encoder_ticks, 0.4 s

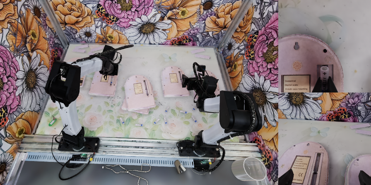R joints -4 90 21 50 -14 -1, 388 -289 115, 94 18 -30, 18 -98 -5, 93. L joints -18 111 74 -25 -6 -12, 440 184 61, 46 -3 -89, -7 -100 0, 9. Camera -167 -12 842, 51 2 -86, 4 -100 0
2003,3067,2283,2622,1887,2035,93,1845,3315,2889,1758,1981,1910,9

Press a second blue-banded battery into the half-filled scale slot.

2003,3067,2283,2622,1887,2035,93,1840,3309,2845,1799,1979,1907,0
